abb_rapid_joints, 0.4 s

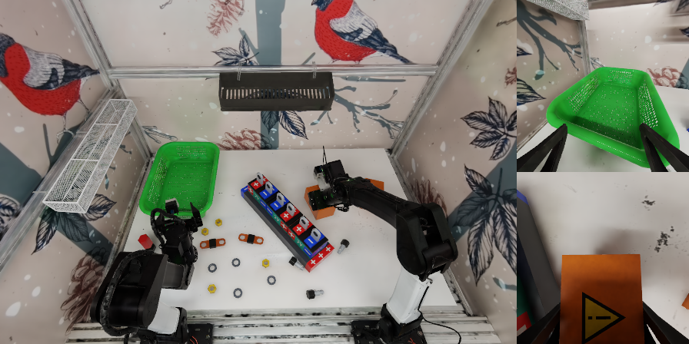R joints 19 106 74 -29 1 2, 426 -169 72, 44 12 -89, 27 -96 0, 72. L joints -5 85 11 69 -24 -1, 354 340 135, 94 32 -11, 32 -95 -2, 90. Camera -111 72 887, 64 -1 -77, -2 -100 0
T_ROB_R: MoveAbsJ [19.0,106.3,74.2,-29.2,1.0,1.7], vmax, fine, tool0;
T_ROB_R: g_MoveTo 71.8;
T_ROB_L: MoveAbsJ [-4.6,85.1,10.6,68.7,-23.5,-1.3], vmax, fine, tool0;
T_ROB_L: g_MoveTo 90.4;

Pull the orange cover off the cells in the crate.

T_ROB_R: MoveAbsJ [18.0,105.2,70.7,-23.9,1.2,1.7], vmax, fine, tool0;
T_ROB_R: g_MoveTo 30.8;
